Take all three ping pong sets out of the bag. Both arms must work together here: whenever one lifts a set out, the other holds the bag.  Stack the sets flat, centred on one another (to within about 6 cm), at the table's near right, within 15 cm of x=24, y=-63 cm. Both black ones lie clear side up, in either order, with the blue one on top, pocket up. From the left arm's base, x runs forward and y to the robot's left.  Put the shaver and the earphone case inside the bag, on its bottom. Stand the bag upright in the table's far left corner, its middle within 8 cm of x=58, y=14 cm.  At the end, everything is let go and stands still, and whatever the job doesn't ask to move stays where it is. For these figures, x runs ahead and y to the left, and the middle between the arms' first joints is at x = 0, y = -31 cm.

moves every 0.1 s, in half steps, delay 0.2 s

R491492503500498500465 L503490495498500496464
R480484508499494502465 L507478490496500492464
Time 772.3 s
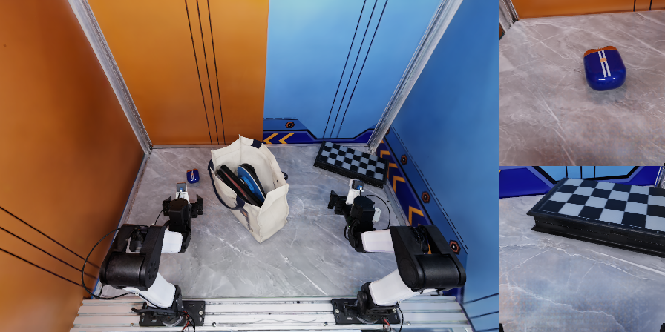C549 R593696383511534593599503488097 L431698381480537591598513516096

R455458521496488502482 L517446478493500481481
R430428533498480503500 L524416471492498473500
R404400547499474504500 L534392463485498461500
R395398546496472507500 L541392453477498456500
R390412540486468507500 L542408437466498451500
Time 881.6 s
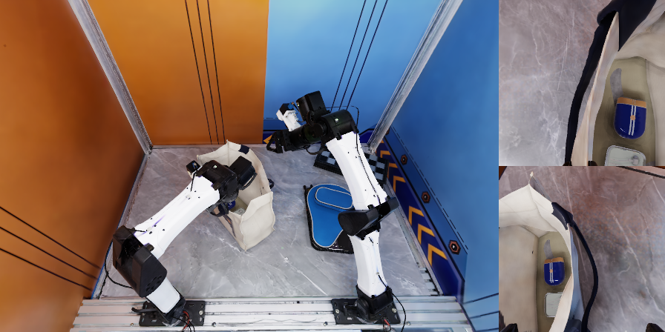C549 R521639393445573540581533549079 L460660360458578546568494573007

R500512500 L443456542509518494494
R500512500 L437460552511520495494
R500512500 L456468538509516497494
R500510500 L459474540509518497494
R500510500 L456478545509520494494
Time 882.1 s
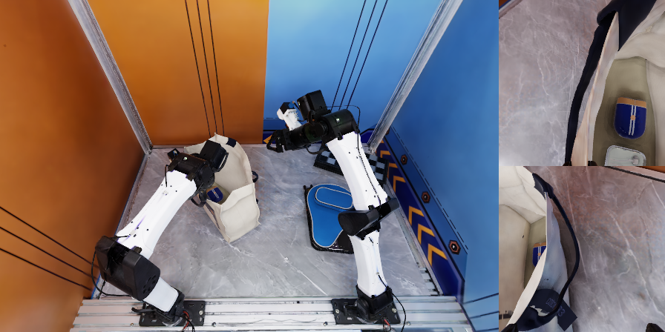C549 R521638393445573541581533549079 L445656367460579547571495570007

R500510500 L445478554510520492494
R499508502 L454472544513516494494
R499506502 L461468548515518496494
R499496502 L460472553515522496494
R499496502 L449474562514522493494
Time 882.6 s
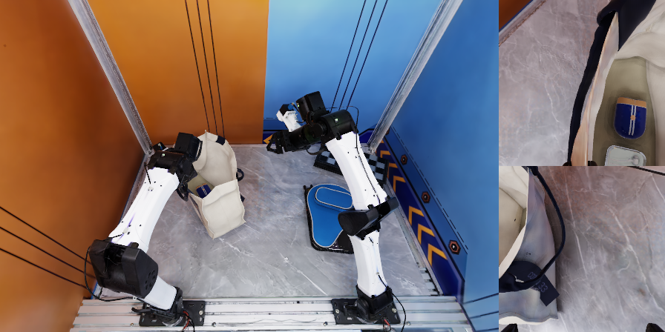C549 R521640393446575539581533548079 L433657374463580547575497566007

R499496502 L457474553513516494494
R499496502 L460476560513518494494
R499496502 L460472567513522494494
R499496502 L453466577517524492494
R499496502 L462466564518518495494
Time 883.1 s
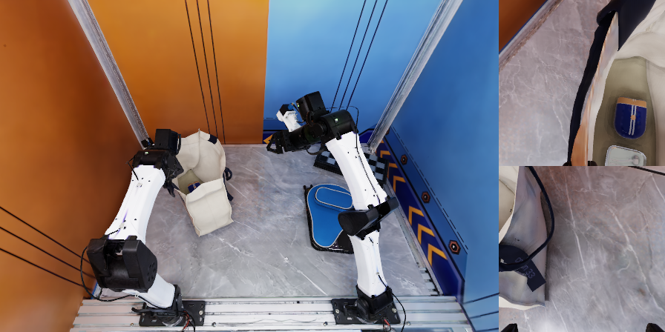C549 R521640393446575539581533548079 L422658380466581548580497560007

R499496502 L461466563518520495494
L458464566517522497494
L447464575516524494494
L458466563517518497494
L456466562517518497494
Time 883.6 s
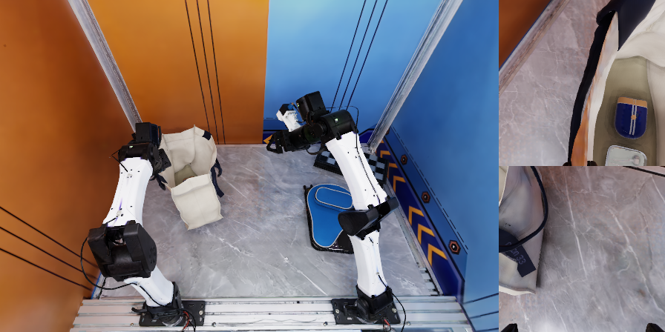C549 R521640393446574540581533548079 L411658388472582551584495554007

L456464562517520497494
L445464572515524496494
L456468555515518496494
L457470551514520497494
L460470553513522494494
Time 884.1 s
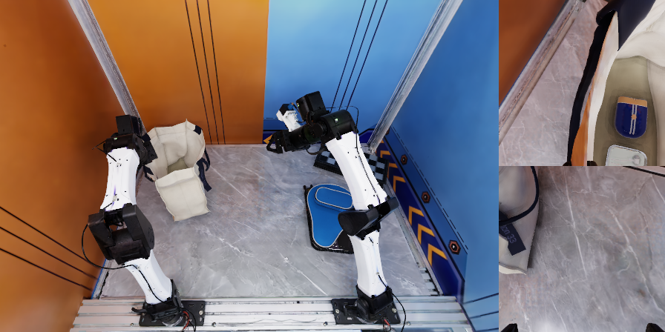C549 R521640393446574540581533548079 L397658398475581553587494549006

L453470563515524496494
L452480557513520494494
L461488544511518495494
L478488536512518493494
L489486534512518493494
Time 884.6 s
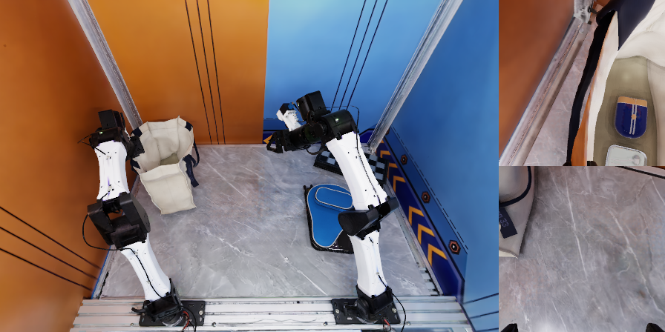C549 R521640393446574540581533549079 L385659407478580556590494543006

L496490528510516492494
L498494525510514492494
L499496519510512492494
L501500517509510494494
L501502520509510494494
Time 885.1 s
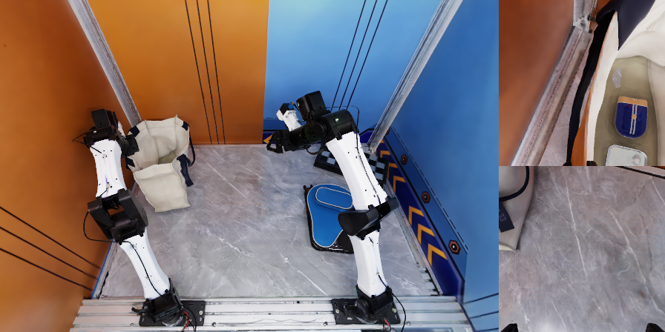C549 R521640393446574540581533549079 L380660410481580558592494538006

L501508520507510493494
L501512520507508493494
L502512518507508493494
L503510517507508493494
L504508515506506492494
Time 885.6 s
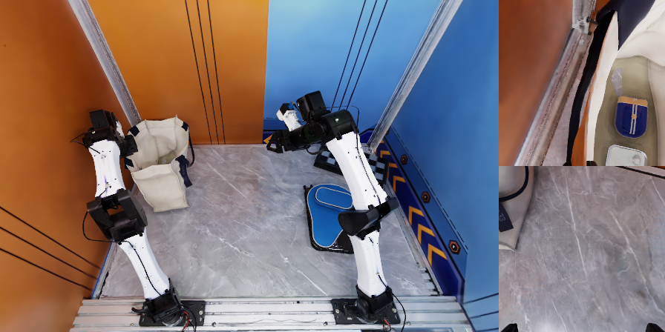C549 R521640393446574540581533549079 L379661411482579559593494537006

L507508512506506492494
L507508512506506492494
L507508512504506491494
L509506508503506492494
L510504507502506494494
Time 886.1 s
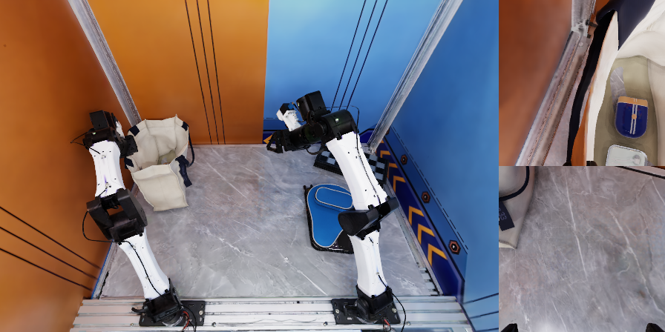C549 R521640393446574540581533549079 L379661412483578560593493536006

L512502508502506494494
L510502507501504496494
L508502506
L508502503
L508502503
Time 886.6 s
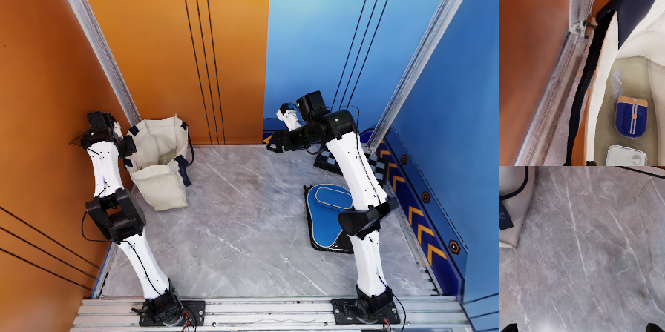C549 R521640393446574540581533549079 L378662412485578561593491535006

L508502503
L508502503
L506500502
L506502502
L506502502
L504500501
L504500501
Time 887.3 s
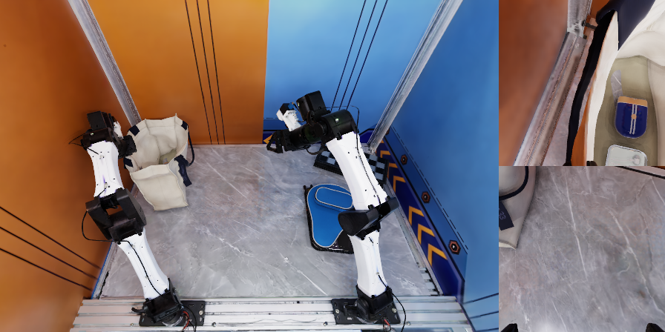C549 R521640393446574540581533549079 L378662412486578561594491534006

L504500501
L504500501
hold
hold
hold
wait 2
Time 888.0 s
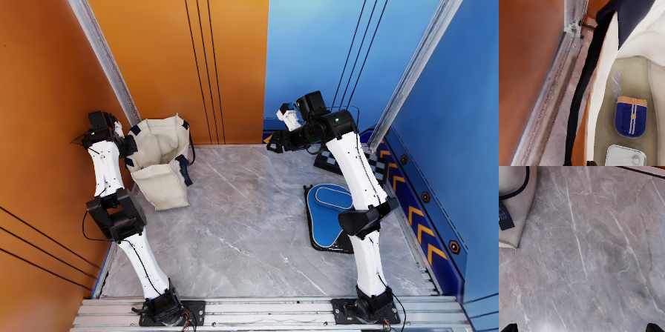C549 R521640393446574540581533549079 L379662413486578561594490534006

hold
L498500496500498500540
L498500496500498500540
L492502494499498504531
L482502491496498509506
L478502490496496509500
L479496491498498511500
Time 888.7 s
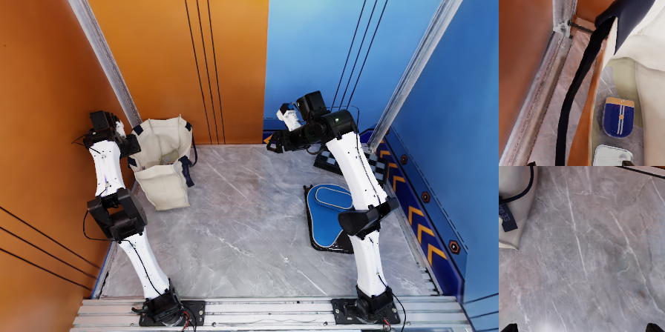C549 R521640393446574540581533549079 L382662414491578562593485533048

L486496493499498509500
L489496495500500507500
L493492493
L497490491
L503466478
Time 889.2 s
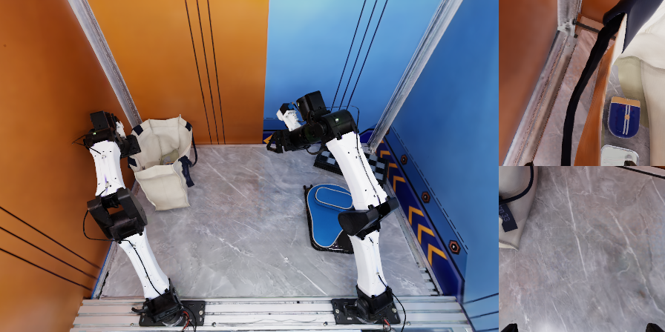C549 R521640393446574540581533549079 L381662414488578562594488533050

L509444465
L517414446
L523382436
L522378442506498502500
L520394448506498502500
